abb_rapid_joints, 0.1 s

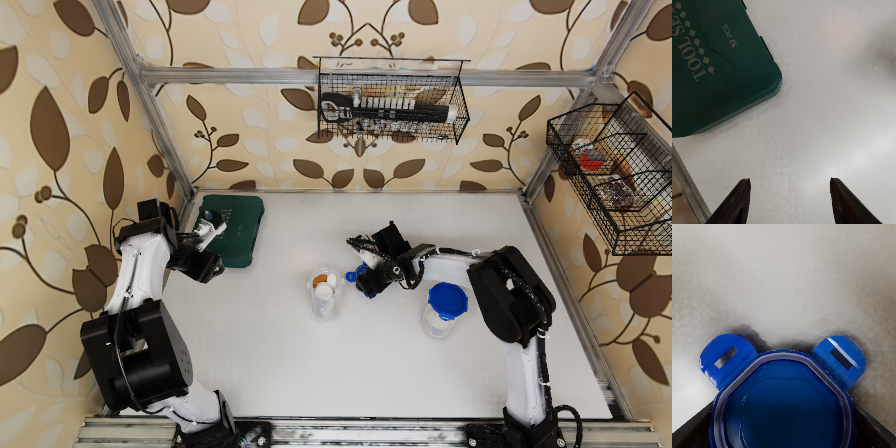R joints 32 121 76 -16 -5 -11, 400 -24 14, 35 35 -87, 70 -71 0, 86. L joints 20 90 73 -56 20 47, 340 370 163, 40 -23 -89, -50 -87 0, 59. Camera -134 67 885, 64 1 -77, 1 -100 0
T_ROB_R: MoveAbsJ [32.5,121.5,76.0,-16.4,-5.4,-10.6], vmax, fine, tool0;
T_ROB_R: g_MoveTo 85.9;
T_ROB_L: MoveAbsJ [20.5,89.7,73.2,-55.9,19.8,46.6], vmax, fine, tool0;
T_ROB_L: g_MoveTo 58.6;

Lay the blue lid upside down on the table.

T_ROB_R: MoveAbsJ [32.5,121.5,76.0,-16.6,-5.4,-10.5], vmax, fine, tool0;
T_ROB_R: g_MoveTo 94.8;
T_ROB_L: g_MoveTo 57.5;
